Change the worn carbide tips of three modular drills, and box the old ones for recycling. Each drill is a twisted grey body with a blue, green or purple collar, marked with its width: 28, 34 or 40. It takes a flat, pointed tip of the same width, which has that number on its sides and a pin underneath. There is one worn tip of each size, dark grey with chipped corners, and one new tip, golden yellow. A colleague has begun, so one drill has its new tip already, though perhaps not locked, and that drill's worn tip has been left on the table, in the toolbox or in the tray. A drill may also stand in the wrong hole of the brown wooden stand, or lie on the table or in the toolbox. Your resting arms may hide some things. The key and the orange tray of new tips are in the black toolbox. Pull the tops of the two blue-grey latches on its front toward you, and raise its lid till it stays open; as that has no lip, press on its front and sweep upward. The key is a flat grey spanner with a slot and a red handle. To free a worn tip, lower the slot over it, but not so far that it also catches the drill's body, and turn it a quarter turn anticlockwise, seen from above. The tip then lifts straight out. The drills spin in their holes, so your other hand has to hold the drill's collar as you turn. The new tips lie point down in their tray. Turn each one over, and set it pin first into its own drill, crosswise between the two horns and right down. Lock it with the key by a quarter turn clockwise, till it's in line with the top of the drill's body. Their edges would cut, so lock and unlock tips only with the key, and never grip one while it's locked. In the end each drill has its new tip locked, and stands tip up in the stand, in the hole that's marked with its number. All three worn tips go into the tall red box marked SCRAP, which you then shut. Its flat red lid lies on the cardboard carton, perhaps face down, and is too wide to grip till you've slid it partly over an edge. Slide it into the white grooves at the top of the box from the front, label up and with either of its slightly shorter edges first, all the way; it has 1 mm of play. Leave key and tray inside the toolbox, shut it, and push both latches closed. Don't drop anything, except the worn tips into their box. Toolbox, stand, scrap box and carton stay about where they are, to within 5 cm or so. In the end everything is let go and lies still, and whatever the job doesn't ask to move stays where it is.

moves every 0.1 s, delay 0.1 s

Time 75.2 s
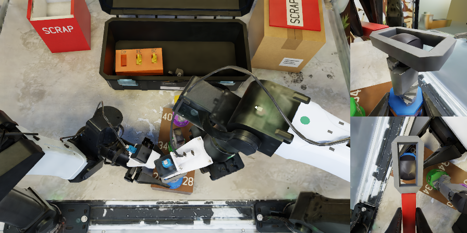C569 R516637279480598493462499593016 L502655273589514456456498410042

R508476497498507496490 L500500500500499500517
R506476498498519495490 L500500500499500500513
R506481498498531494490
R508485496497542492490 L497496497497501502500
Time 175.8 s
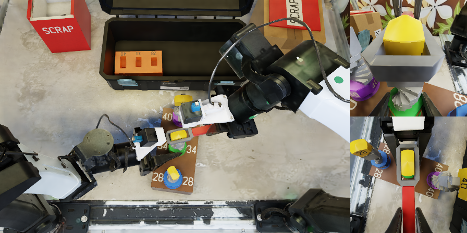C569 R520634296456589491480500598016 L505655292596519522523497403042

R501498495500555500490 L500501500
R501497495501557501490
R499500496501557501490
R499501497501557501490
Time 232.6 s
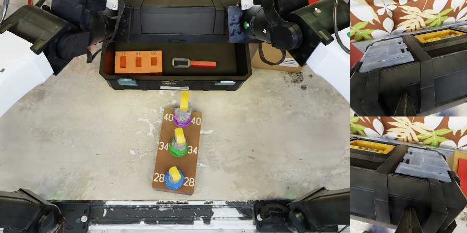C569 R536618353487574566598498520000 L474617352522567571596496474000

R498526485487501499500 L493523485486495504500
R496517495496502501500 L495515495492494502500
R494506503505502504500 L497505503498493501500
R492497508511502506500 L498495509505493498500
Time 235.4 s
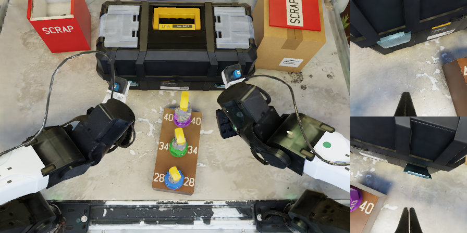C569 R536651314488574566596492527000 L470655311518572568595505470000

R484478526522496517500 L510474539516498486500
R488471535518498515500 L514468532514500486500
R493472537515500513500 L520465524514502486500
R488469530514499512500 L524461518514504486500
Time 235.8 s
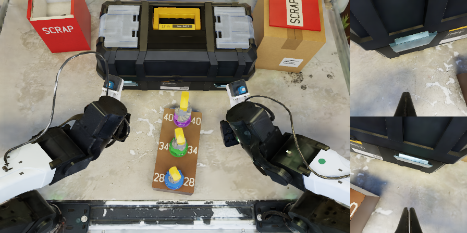C569 R540657316488571570596492525000 L467659316515570570596505474000

R482465524514497512500 L524460518514503486500
R477462521514496513500 L523461517513503486500
R478461520514496513500 L522461517513503486500
R479462520513497513500 L521463516512503487500
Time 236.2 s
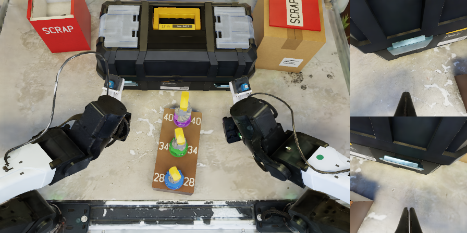C569 R541658318489571570597491524000 L468658317517569571596504473000

R480462520513497512500 L518465514511502489500
R481463519513498512500 L514471512509501491500
R483466517512498511500 L509480509507500493500
R486472514510499509500 L505490505504500496500
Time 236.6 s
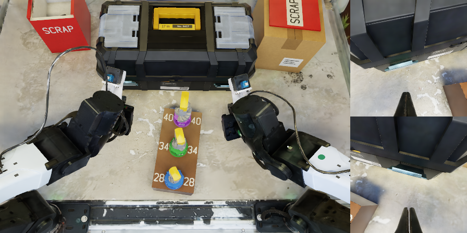C569 R539655320484567573596495526000 L472651320524561576596498471000

R491482510507500506500 L502497502
R495490506504500503500
R498496502
L499502499
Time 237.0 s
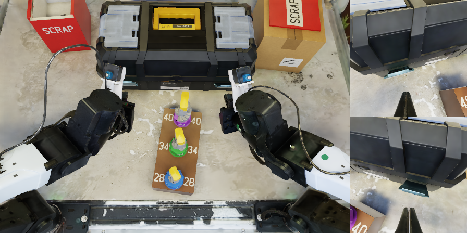C569 R536649323479560577596499527000 L473649321526558577596496471000

L499503499
L499503499
L499502499
L499502499
L499502499
L499502499
L499502499
L499502499
L499502499
R499499508503498501500 L499502507
R496497516508495503500 L499501515500501501500
R498500518506496502500 L500499522
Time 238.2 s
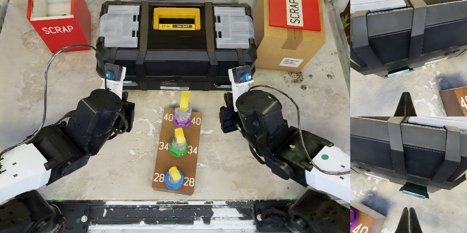C569 R536648324478558578596499527000 L473649322525558577596497471000

R500506516502496500500 L502494526501501500500
R499506514499497500500 L506487526
R500507516497498499500 L506486524503501498500
R500507515496498498500 L505487521503500498500
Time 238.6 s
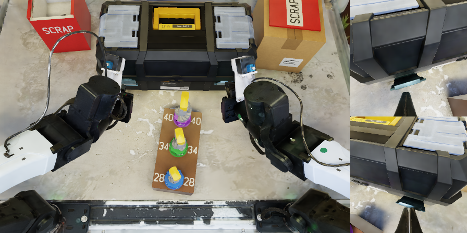C569 R536644331476552582596500527000 L471650328523561576596498472000

R501512511495498497500 L504488519503500498500
R501516505494497497500 L504489515503500498500
R501516503494497497500 L504490511503500498500
R501517500494498497500 L504491509503500498500
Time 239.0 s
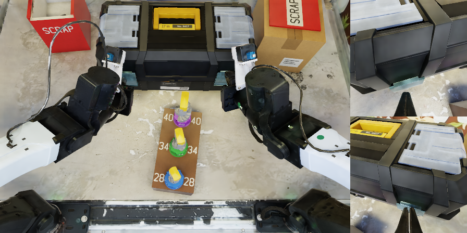C569 R536642336476552582596500527000 L471649331523561576596498472000

R501517498495498497500 L504491509503500498500
R501517496495498498500 L504491509503500498500
R501518496495498498500 L504491509503500498500
R501518496495498498500 L504491507503500498500
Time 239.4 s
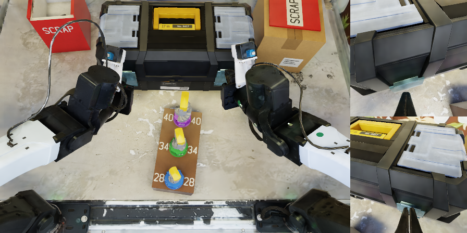C569 R536642337476552582596500527000 L471649331523561576596498472000

R501518495495498498500 L504492505503500498500
R502517495494498497500 L504493504503500498500
R502517494494499497500 L503494503502500498500
R502517494494499497500 L502496502
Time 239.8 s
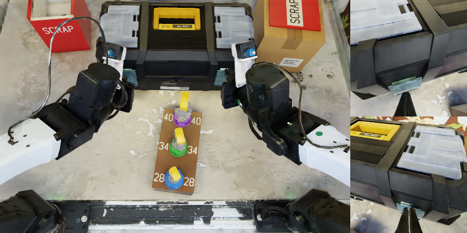C569 R536642337476551583596500527000 L472648333524560577596498472000

R502517494494499497500 L501498501
R502517494494499497500
R502517494494499497500
R502517494494499497500
R503517487493499496500 L499500493
R505517480492500496500 L497500486499499501500
R506518472491500495500 L498496481499499500500
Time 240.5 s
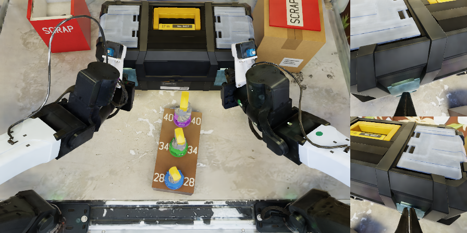C569 R536642337476551582596500528000 L472647333525559577596497472000

R508519466490500494500 L497494478500499500500
R512499474492504497500 L494503480498498502500
R517479483495509500500 L490514484495498504500
R522457500497517503500 L487522487493497506500
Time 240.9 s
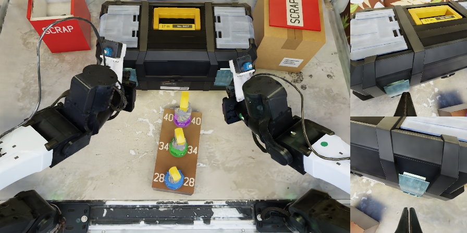C569 R538648328479562575596498529000 L475640331529552580595494470000

R523440513498523506500 L487523487493497506500
R522436532499528509500 L487523487493497506500
R525444543498532510500 L488523487493498506500
R525465551495533508500 L490520488493498505500
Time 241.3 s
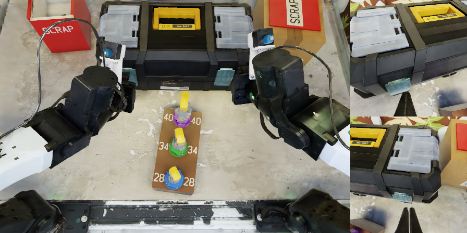C569 R542630335489562577599505511000 L474641330527554580596495471000

R525475553495532508500 L493512492495499504500
R525483555496531508500 L496505496
R527485556497530507500 L498502498
R528491556497528507500
